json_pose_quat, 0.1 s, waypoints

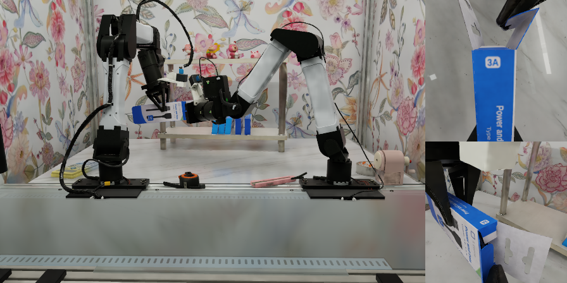R 266 115 179, 83 55 -12, 55 -83 7, 0. L 303 205 187, -10 -30 -95, -97 26 2, 21. Camera -1071 -17 333, 98 4 -19, 4 -100 -1
{"right": {"position": [0.266, 0.115, 0.179], "rotation": [0.168, -0.708, -0.239, -0.643], "gripper": 0.000}, "left": {"position": [0.303, 0.205, 0.187], "rotation": [0.133, 0.603, -0.781, 0.090], "gripper": 0.021}}

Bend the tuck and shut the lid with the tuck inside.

{"right": {"position": [0.270, 0.116, 0.186], "rotation": [0.177, -0.699, -0.241, -0.650]}, "left": {"rotation": [0.133, 0.602, -0.782, 0.092], "gripper": 0.019}}
